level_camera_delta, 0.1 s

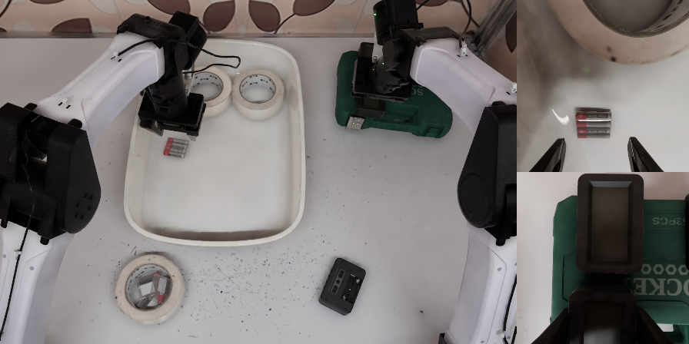R 249 653 539, 4 90 44, 99 1 -12, 55. L -130 678 443, -1 100 3, 99 2 -15, 60. Camera 729, 3 88 47, 100 -4 0

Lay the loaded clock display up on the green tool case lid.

R500500500500500500479 L500500500500500500499
